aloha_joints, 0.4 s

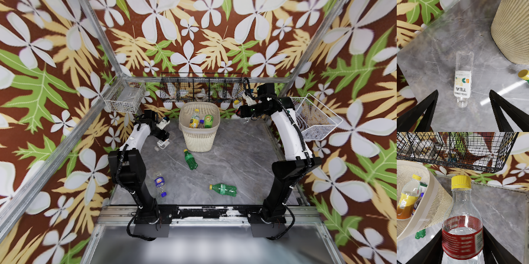R joints 8 114 136 -71 -13 -2, 477 -193 323, 60 30 -74, 29 -95 -15, 57. L joints 4 108 93 -48 10 36, 461 313 140, 44 -13 -89, -54 -83 -15, 92. Camera -48 64 797, 63 0 -78, 0 -100 0
[0.072, 1.889, 1.620, -0.836, 0.170, 0.637, 0.96, 0.139, 1.984, 2.369, -1.235, -0.225, -0.026, 0.59]

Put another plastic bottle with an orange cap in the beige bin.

[0.079, 1.952, 1.595, -0.806, 0.156, 0.682, 0.96, 0.277, 1.908, 2.420, -1.146, -0.180, 0.281, 0.17]
